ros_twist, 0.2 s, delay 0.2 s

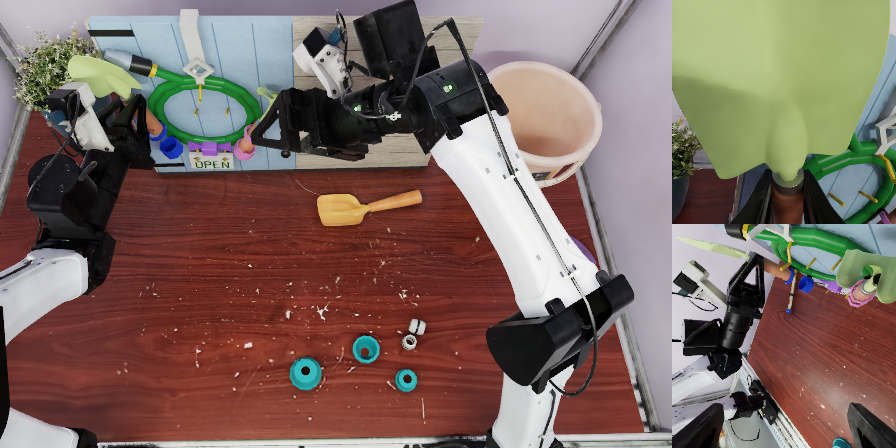R 375 18 323, 13 77 -62, 36 -62 -70, 87. L 481 247 257, 98 -21 8, -22 -94 25, 21. Camera -7 -7 861, 44 -6 -90, -2 -100 5

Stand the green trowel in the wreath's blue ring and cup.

right_twist: {linear: {x: 0.000, y: 0.000, z: 0.000}, angular: {x: 0.00, y: 0.00, z: 0.00}}
right_gripper: {position: 0.087}
left_twist: {linear: {x: 0.002, y: -0.011, z: -0.054}, angular: {x: 0.00, y: 0.00, z: 0.00}}
left_gripper: {position: 0.000}
